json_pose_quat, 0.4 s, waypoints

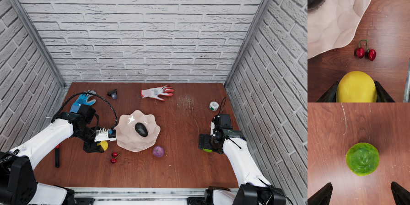R 245 -338 101, 33 -6 -94, -16 -99 1, 86. L 239 189 110, 2 -34 -94, -100 -8 0, 51. Camera -118 -48 870, 63 -1 -77, -1 -100 1
{"right": {"position": [0.245, -0.338, 0.101], "rotation": [0.019, 0.982, -0.079, 0.168], "gripper": 0.086}, "left": {"position": [0.239, 0.189, 0.110], "rotation": [0.117, 0.724, -0.669, 0.125], "gripper": 0.051}}

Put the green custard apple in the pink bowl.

{"right": {"position": [0.245, -0.344, 0.092], "rotation": [0.016, 0.980, -0.079, 0.180], "gripper": 0.087}, "left": {"gripper": 0.033}}
